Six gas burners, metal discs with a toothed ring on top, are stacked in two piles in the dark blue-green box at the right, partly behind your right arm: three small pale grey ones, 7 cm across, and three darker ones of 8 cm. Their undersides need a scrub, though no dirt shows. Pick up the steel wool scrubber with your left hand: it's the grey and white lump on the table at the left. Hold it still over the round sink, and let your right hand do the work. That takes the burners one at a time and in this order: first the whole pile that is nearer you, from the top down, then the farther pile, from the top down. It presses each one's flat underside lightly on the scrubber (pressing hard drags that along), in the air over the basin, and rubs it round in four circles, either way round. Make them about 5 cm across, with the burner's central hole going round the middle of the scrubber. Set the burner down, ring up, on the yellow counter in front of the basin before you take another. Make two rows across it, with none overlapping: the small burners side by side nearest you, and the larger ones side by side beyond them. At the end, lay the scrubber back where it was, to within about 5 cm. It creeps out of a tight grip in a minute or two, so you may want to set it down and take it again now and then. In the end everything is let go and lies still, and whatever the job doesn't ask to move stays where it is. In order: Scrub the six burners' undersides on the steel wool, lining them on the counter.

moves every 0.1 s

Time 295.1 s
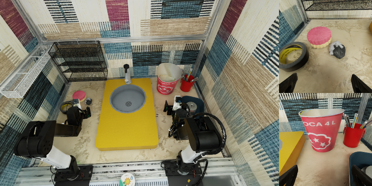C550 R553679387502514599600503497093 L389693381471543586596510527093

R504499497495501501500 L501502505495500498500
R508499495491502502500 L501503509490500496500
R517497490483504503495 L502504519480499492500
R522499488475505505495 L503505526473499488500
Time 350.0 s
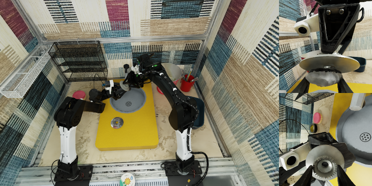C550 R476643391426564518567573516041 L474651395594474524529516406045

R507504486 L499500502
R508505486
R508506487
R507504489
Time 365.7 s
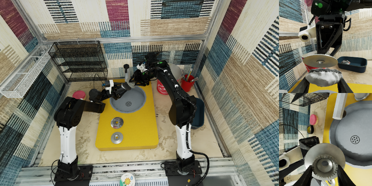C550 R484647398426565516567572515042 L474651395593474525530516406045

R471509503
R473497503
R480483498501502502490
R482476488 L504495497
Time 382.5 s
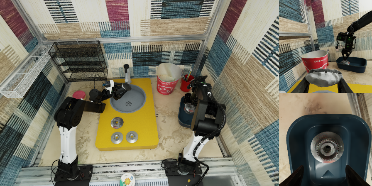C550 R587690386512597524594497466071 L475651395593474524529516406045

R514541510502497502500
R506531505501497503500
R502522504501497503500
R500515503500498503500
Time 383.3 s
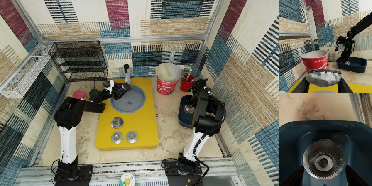C550 R590697388510596526595499468071 L475651395593474524529516406045

R499510498
R500504499
hold
hold
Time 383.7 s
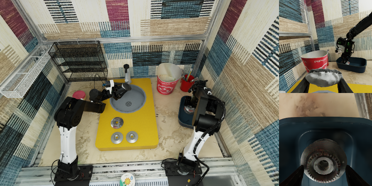C550 R589699388508597524595500469071 L475651395593474524529516406045

hold
hold
R500499500500500499489
R500499500500500499489
R500499499500500499485
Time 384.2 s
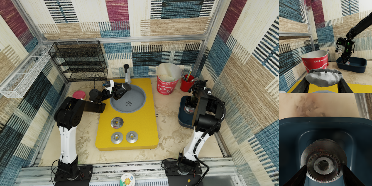C550 R589699388508597525595500469059 L475651395593474524529516406045

R500499499500500499491
R500499499500500500472
R499499499500500500475
R499489499500500500476
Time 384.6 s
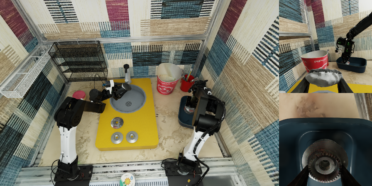C550 R589699388508597525595500469053 L475651395593474524529516406045

R499480499500500500476
R500465499500500500476
R501450501
R493431504503499501490
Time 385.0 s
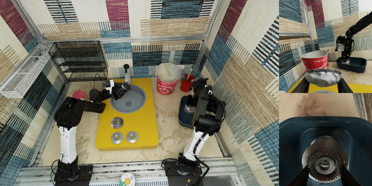C550 R589693387507597522595500469053 L475651395593474524529516406045

R485419504504498502490
R460428501504494510490
R436444499503490517490
R418461496501487524490
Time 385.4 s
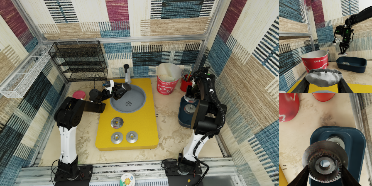C550 R579674390499596527597508476053 L475651395593474524529516406045

R413468497500486526490
R414466500502487527490
R415462503504488527490
R414461504505489528490
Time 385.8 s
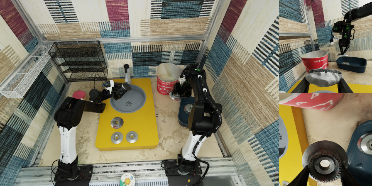C550 R554667390473593525595530491053 L475651395593474524529516406045

R414461504505489528490
R414460505504488528490
R415459506504488529490
R416461507504488529490
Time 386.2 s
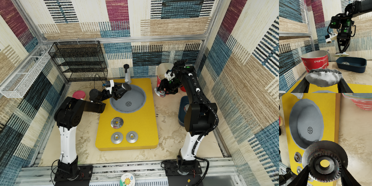C550 R528658391449583523585552505053 L475651395593474524529516406045

R417466508503488528490
R426472511502490525490
R434472514503491522490
R444474516503495516490
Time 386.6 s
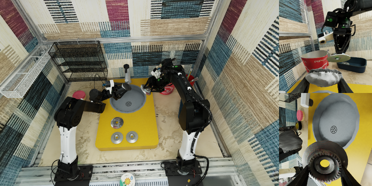C550 R507653392431571516573567513053 L475651395593474524529516406045

R449475516503498511490
R451477516503499508490
R453479517502500506490
R460483517502501505490
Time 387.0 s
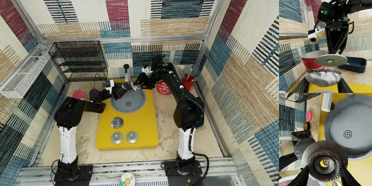C550 R491649395427567515568571516053 L475651395593474524529516406045

R467487517501502503490
R480491512501502503490
R489492510501502502490
R496493506
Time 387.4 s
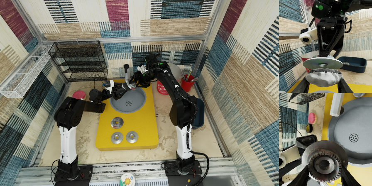C550 R486648397426566515568572515053 L475651395593474524529516406045

R497493506
R496493505
R496494505
R497495504
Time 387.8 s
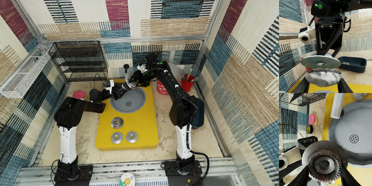C550 R486647398426566516568572515053 L475651395593474524529516406045

R498497502
R498498501
R498498501
R498498501
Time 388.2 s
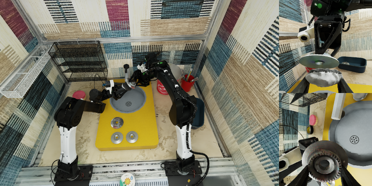C550 R485646399426565517567572515053 L475651395593474524529516406045

hold
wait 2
R488505498
R475511497
R470506496
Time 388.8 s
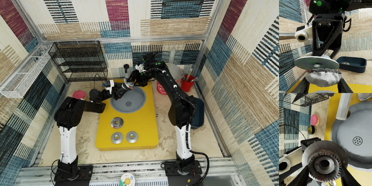C550 R480646398425564516566573517053 L475651395593474524529516406045

R474499496
R484490494
R487487487 L502498499
R492494477497501499490 L503498498
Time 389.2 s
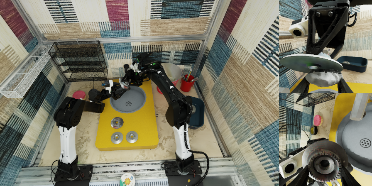C550 R474644397425564518566573517053 L473651396593474526530515406045

R498497471497501498490 L503498498
R504501465 L503498499
R509504463 L502498500
R513511471 L501498501
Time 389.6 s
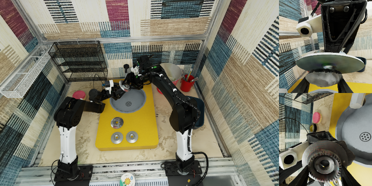C550 R476644390426565518567572516053 L474651395594474524529516406045

R516517481 L501498501
R517521494 L500498502
R518523502 L499498502
R514520510 L499498501
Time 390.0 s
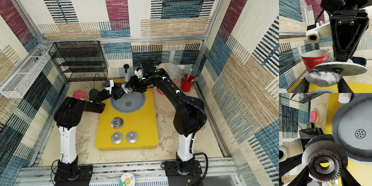C550 R481649389426565519567573515053 L474651395593474525529515406045

R508516514 L500498501
R499511519 L499498500
R494506522
R488498516
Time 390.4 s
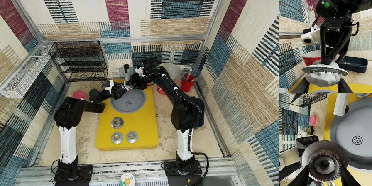C550 R481649397426564520567573516053 L474651396593474526531515406045

R485494508498498499490
R483490497497498499490 L500499498
R482487488496498499490
R485489478495499498490
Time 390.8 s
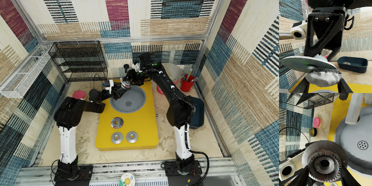C550 R476643399424562520565574519053 L474651396593473526531515406045

R489493473495500498490
R498501470495501497490
R504502464495500498490
R509505463496499498490
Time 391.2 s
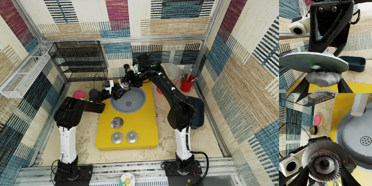C550 R475643393425564519566573517053 L474651395594474524528516405045

R513510467497499499490 L500499503
R516517479 L500499503
R519520488 L499499503
R518521500 L499499503
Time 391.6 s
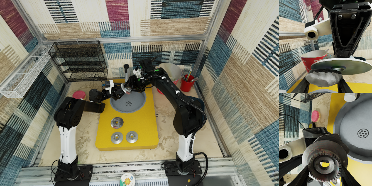C550 R480647388426564519567573515053 L474651395594474524529516406045

R516521508 L500499502
R509515514 L500499502
R503514519
R495508522
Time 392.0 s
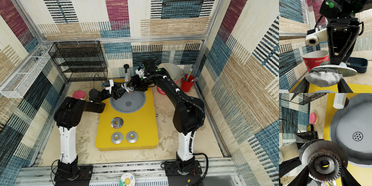C550 R482650393426564519567573515053 L474651396593473526531515406045

R490502520
R485493511498497499490 L500501498
R482489502497497499490 L501501497
R482488489496498498490 L501501497
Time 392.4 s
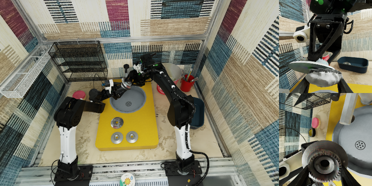C550 R478647400425563520566573517053 L474651396593473526531515406045

R484488481496498498490 L501501497
R490493473495499497490 L501501498
R494496470495500497490 L501501498
R503501467495501498490
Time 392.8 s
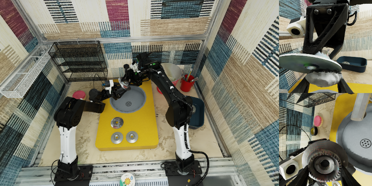C550 R474643396425564519566573517053 L474651395593474524529516406045

R507502462496500499490
R512508466497499499490
R515513473 L499499502
R517518487 L499499502
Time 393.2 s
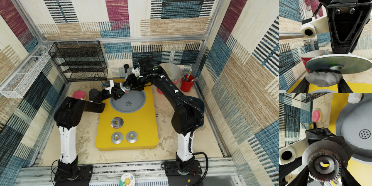C550 R478645388426565518567573515053 L474651395594474524528516405045

R519521495 L499499502
R517520506 L499499502
R513518512
R505511516
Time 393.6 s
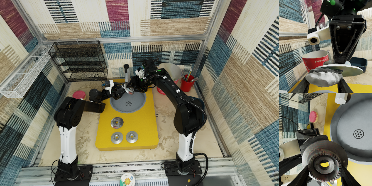C550 R482650390426564518567573515053 L474651395593473525530516406045

R499510521
R492502520
R487496514
R484490504498498499490 L501502499
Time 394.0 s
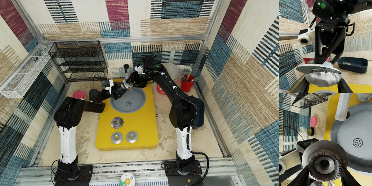C550 R480648399425563520566573517053 L474650396593473526531516406045

R482487495497498499490 L501502498
R484487484496499498490 L501502498
R487489478495500498490 L501502499
R494496473495500497490 L501502499
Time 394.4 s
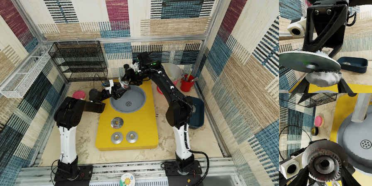C550 R474642397424563519565573518053 L474651396593473525530516406045

R501500470495501497490
R507503464496500498490
R511505463497500499490
R515511471 L499500502
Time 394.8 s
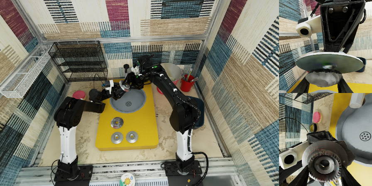C550 R476643390426564518567573516053 L474651395594474524528516406045

R517515482 L499500502
R517518495 L499500502
R518520503 L499500502
R514517511
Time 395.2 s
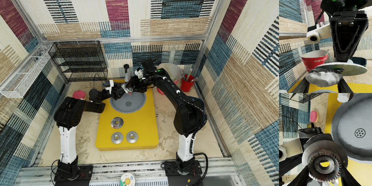C550 R482649389426565518567573514053 L474651395593474525529516406045

R509514515
R500509520
R494503523
R488496518
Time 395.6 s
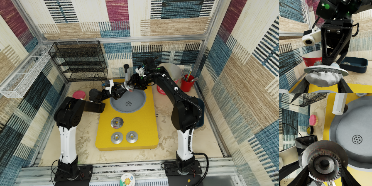C550 R481650397425564520566573515053 L474651396593473526530515406045

R485491510499497499490
R483488498497498498490 L501500498
R483486489497498498490
R486490478496499498490
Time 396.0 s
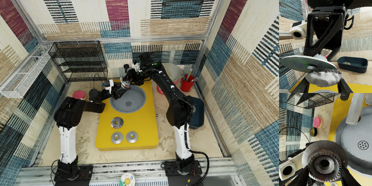C550 R475643399424562519565574519053 L474651396593473526531515406045

R489495473495500497490
R495500479495501497490
R499500473495500498490
R502500469496499499490
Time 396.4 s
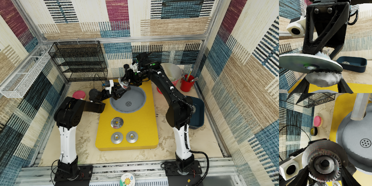C550 R474643396425564520567573517053 L474651395593474524529516406045

R504501468496499499490
R502500475497499499490
R503502481
R504504485
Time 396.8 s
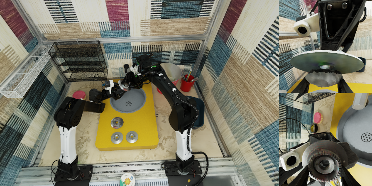C550 R475643391425564518567573516053 L474651395594474524529516406045

R507505485
R508505484
R509506484
R509507485
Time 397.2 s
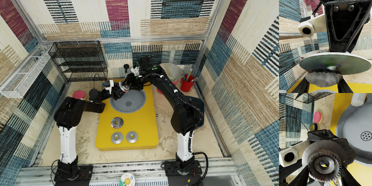C550 R476644389425564519566573517053 L474651395594474524529516406045

R508506487
R507505489
R506504491
R506503491
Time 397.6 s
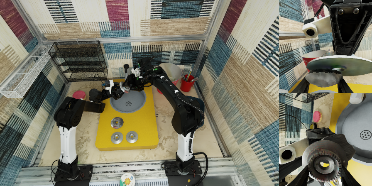C550 R476644388425564519566573516053 L474651396593474525530515406045

R500500500500500500490
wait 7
R510493498
R520486497
R531492476503496491490
R538498455506492481490
